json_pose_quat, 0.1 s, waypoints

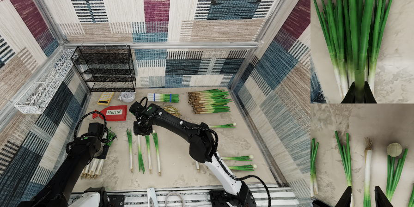R 321 137 72, 2 33 -94, 9 -94 -33, 36. L 218 348 78, 20 25 -95, -14 -95 -28, 13. Camera -45 51 798, 63 -1 -78, -4 -100 -1
{"right": {"position": [0.321, 0.137, 0.072], "rotation": [0.167, -0.985, -0.044, -0.019], "gripper": 0.036}, "left": {"position": [0.218, 0.348, 0.078], "rotation": [0.133, -0.983, 0.086, -0.093], "gripper": 0.013}}

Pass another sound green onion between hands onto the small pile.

{"right": {"position": [0.322, 0.137, 0.072], "rotation": [0.168, -0.985, -0.041, -0.019]}, "left": {"position": [0.216, 0.349, 0.077], "rotation": [0.126, -0.985, 0.082, -0.085], "gripper": 0.011}}
